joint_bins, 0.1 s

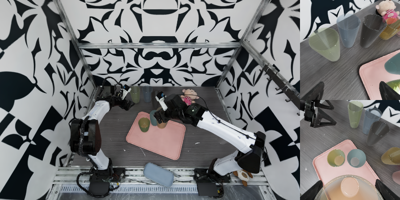R joints 52 85 83 -44 10 10, 278 -2 271, 56 44 -71, 62 -79 0, 80. L joints -1 94 69 -22 33 28, 433 209 177, 56 -55 -63, -67 -74 4, 89. Camera -146 61 896, 63 0 -78, 0 -100 0

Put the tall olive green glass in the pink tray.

128 128 128 128 128 128 196 130 141 145 122 132 134 254
